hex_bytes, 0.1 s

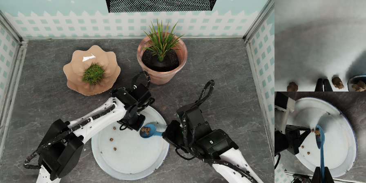R 96 771 171, -45 86 25, 74 52 -44, 4. L -24 896 240, 11 99 -8, 86 -14 -49, 0. Camera 916, -1 91 40, 100 1 0

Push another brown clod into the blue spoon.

7FE800806800800800FFF800800800800800800FFF
